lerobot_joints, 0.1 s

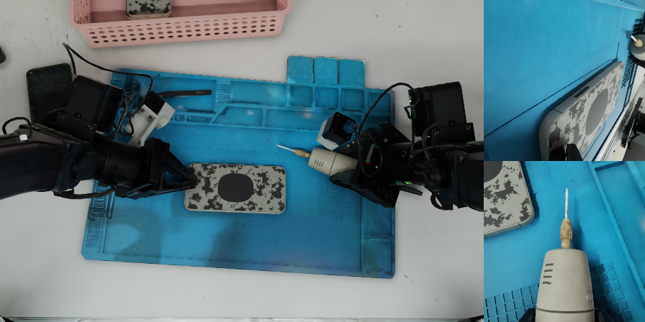R joints 9 92 34 -9 -34 -50, 271 -156 21, 22 61 -76, 93 -37 -2, 35. L joints -21 105 41 -3 49 -29, 250 69 21, -4 -79 -61, -3 -61 80, 0. Camera -5 -6 859, 32 0 -95, 0 -100 0
{"right_j1.pos": 9.5, "right_j2.pos": 92.4, "right_j3.pos": 34.2, "right_j4.pos": -9.2, "right_j5.pos": -33.7, "right_j6.pos": -50.2, "right_grip.pos": 40, "left_j1.pos": -21.5, "left_j2.pos": 105.0, "left_j3.pos": 40.9, "left_j4.pos": -3.5, "left_j5.pos": 49.4, "left_j6.pos": -28.9, "left_grip.pos": 0}

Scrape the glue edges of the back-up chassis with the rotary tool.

{"right_j1.pos": 12.2, "right_j2.pos": 85.3, "right_j3.pos": 42.0, "right_j4.pos": -24.3, "right_j5.pos": -30.9, "right_j6.pos": -49.5, "right_grip.pos": 0, "left_j1.pos": -21.7, "left_j2.pos": 105.1, "left_j3.pos": 40.8, "left_j4.pos": -4.3, "left_j5.pos": 47.9, "left_j6.pos": -28.6, "left_grip.pos": 0}
